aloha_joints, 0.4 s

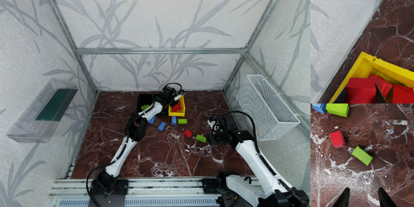R joints 7 57 44 -52 -2 -6, 229 -276 138, 41 9 -91, 21 -98 0, 41. L joints -33 155 137 -12 7 35, 585 -113 94, 64 -57 -51, -77 -46 -44, 31. Camera -122 55 884, 64 0 -77, -1 -100 0
[-0.583, 2.707, 2.391, -0.208, 0.118, 0.610, 0.34, 0.114, 0.988, 0.774, -0.916, -0.039, -0.107, 0.45]

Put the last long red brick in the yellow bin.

[-0.585, 2.672, 2.405, -0.294, 0.112, 0.589, 0.51, 0.114, 0.988, 0.774, -0.916, -0.039, -0.107, 0.44]
